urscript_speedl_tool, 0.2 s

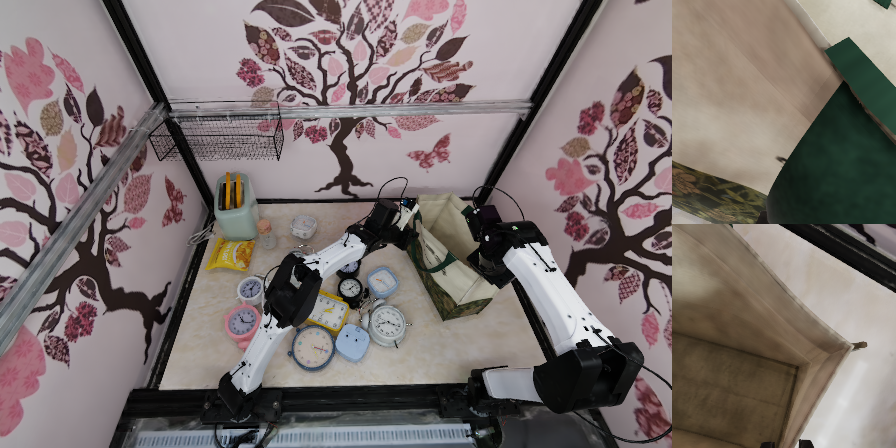R 405 663 377, 40 90 19, 51 -5 -86, 12. L 245 721 555, 81 48 34, 53 -33 -78, 7. Camera 891, 0 77 64, 100 1 0

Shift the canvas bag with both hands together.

speedl(in_tool([-0.018, -0.002, 0.026, 0.00, 0.02, 0.00]), a=5) # right
rq_move(255) # right
speedl(in_tool([-0.021, -0.011, 0.012, 0.00, 0.00, 0.00]), a=5) # left
rq_move(255) # left
